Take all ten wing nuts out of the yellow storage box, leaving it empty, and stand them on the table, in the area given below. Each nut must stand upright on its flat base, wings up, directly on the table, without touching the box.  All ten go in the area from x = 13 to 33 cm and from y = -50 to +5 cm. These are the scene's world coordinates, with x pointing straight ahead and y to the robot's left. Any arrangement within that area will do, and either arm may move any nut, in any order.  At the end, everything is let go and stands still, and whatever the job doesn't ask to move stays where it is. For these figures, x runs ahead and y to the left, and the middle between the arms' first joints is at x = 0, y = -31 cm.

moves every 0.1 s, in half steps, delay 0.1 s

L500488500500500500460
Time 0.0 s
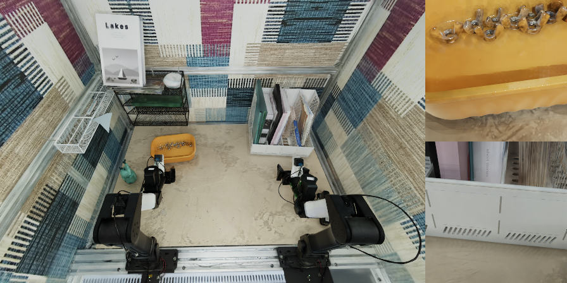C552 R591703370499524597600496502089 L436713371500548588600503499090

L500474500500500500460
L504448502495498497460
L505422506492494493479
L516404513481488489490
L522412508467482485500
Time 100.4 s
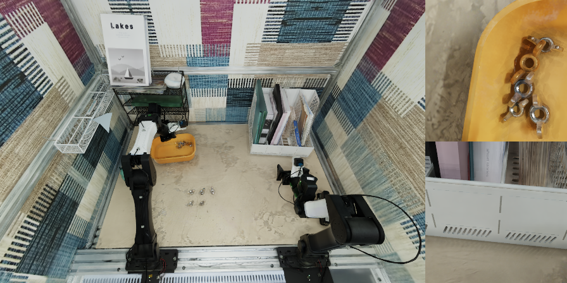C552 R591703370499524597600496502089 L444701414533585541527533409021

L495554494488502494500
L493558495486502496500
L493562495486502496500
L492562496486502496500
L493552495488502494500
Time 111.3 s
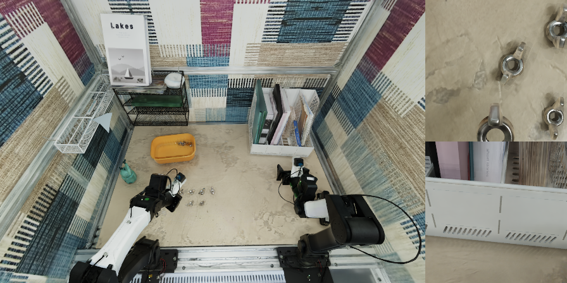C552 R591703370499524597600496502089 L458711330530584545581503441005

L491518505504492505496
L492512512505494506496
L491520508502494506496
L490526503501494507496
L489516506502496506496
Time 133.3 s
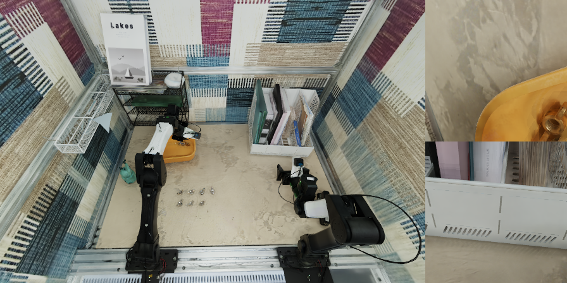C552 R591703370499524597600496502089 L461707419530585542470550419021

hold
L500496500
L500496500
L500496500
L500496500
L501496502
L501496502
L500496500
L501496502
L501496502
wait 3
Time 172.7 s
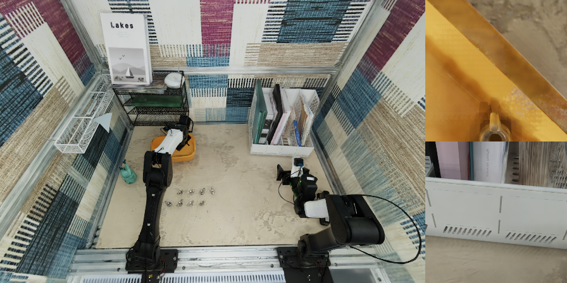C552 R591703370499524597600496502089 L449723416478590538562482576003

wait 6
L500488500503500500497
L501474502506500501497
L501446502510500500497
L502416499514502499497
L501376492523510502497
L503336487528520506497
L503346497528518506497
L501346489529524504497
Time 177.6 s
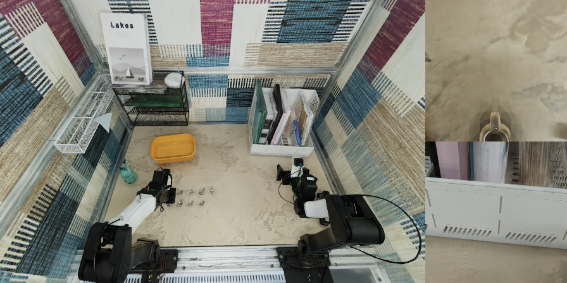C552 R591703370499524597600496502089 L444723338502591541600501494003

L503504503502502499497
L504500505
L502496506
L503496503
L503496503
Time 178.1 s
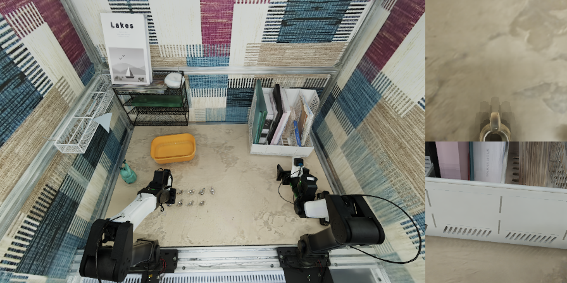C552 R591703370499524597600496502089 L444725338502591540600501494003

L503496503
L503496503
L503496503
L501496502
hold
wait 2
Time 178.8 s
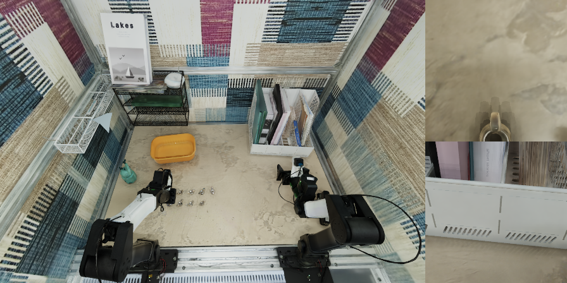C552 R591703370499524597600496502089 L444725338503591541600500493003

hold
hold
hold
hold
hold
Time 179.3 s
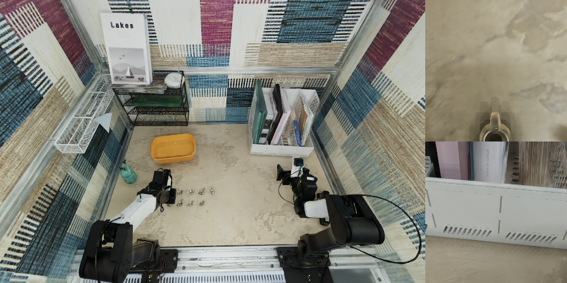C552 R591703370499524597600496502089 L444724338503591542600500493003

hold
L500500500500500500527
L500498500500500500527
L500482500500500500519
L500468500
L501436502500502500500
L502408506
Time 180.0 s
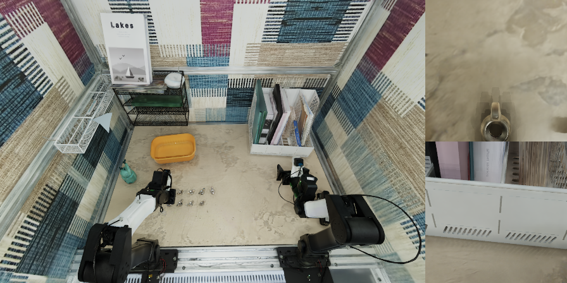C552 R591703370499524597600496502089 L444722337503591541600500493029

L513384494500512500500
L524376475496520501500
L539384450491526502500
L554392433488530502500
L558410425488528502500
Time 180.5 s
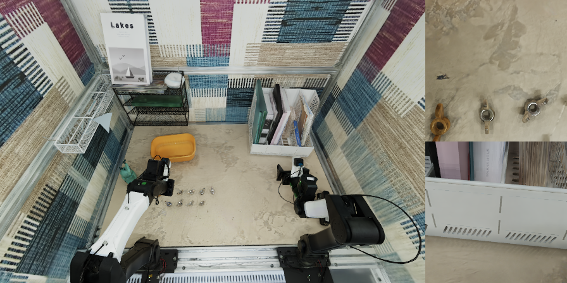C552 R591703370499524597600496502089 L448697338507588547599500484029

L553420426488524502500
L541436436488518502500
L531444446490512503500
L520460461491504505500
L514468470493498503500
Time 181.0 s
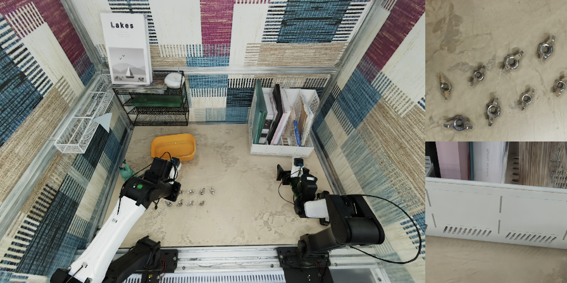C552 R591703370499524597600496502089 L460681327517589543594499466029

L503482482495494504500
L497490493497494503500
L494496499498494504500
L497494503
L498494504
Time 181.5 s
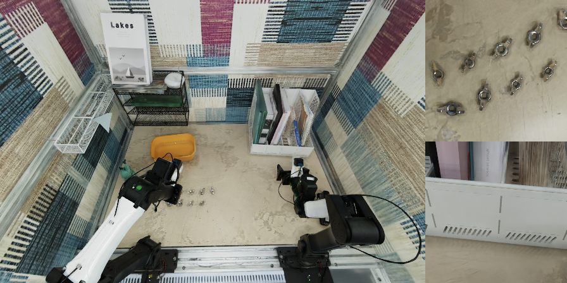C552 R591703370499524597600496502089 L461679323516590540594499465029

L499492506
L499494506
L501496504
hold
hold
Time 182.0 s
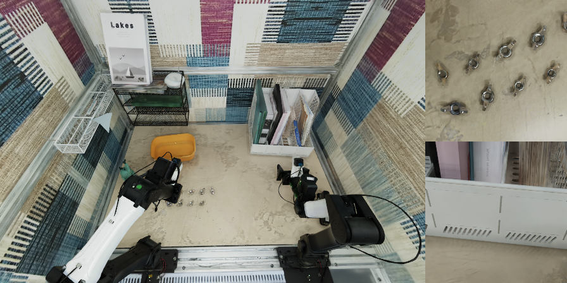C552 R591703370499524597600496502089 L460678324514590541594500467029

hold
hold
hold
hold
hold
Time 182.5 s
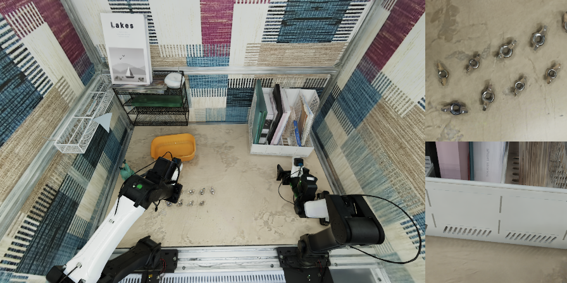C552 R591703370499524597600496502089 L460678324514590541594500467029

hold
hold
hold
hold
hold
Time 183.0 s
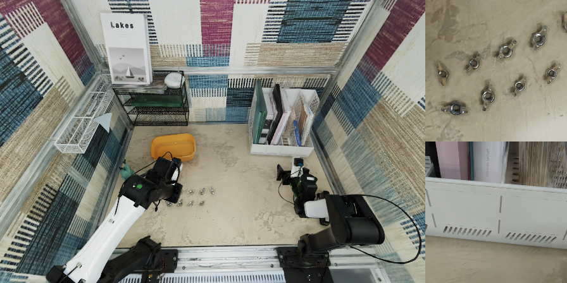C552 R591703370499524597600496502089 L460678324514590541594500467029

hold
hold
hold
hold
hold
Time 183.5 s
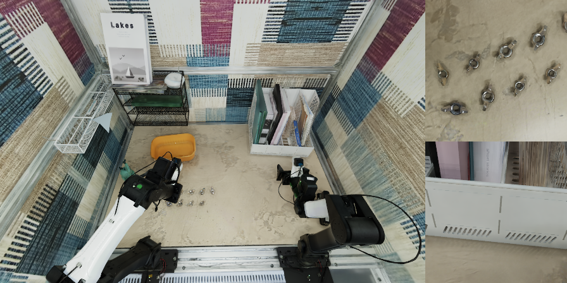C552 R591703370499524597600496502089 L460678324514590541594500467029

done
